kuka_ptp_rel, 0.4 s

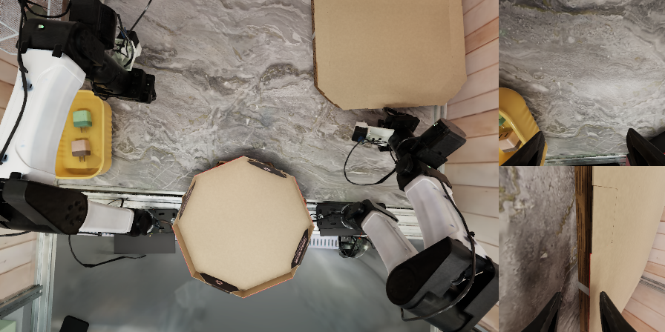R joints -31 71 20 4 -23 -112, 281 -394 44, 73 3 -68, 68 -1 73, 40. L joints -6 105 92 -77 0 3, 338 264 130, -1 0 -100, -17 -98 0, 79. Camera 139 -13 739, 2 0 -100, -3 -100 0

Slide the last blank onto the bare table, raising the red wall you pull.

R: PTP_REL {A1 0.36, A2 0.11, A3 0.10, A4 -0.06, A5 0.53, A6 -0.03}
R: GRIP(39.8)
L: GRIP(80.2)
